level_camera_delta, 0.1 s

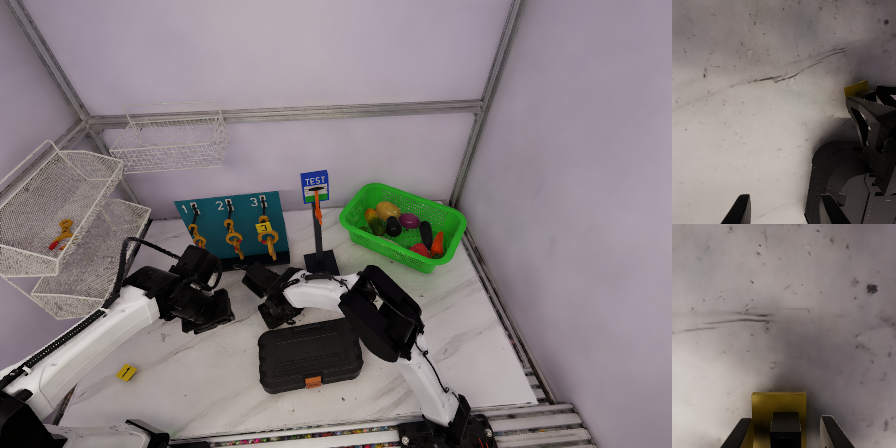R -163 802 430, -19 94 28, 83 1 55, 38. L -275 691 358, 14 96 24, 94 -21 28, 36. Camera 822, -1 72 70, 100 1 0

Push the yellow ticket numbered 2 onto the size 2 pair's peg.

R500500500500500500499 L500500500500500500501
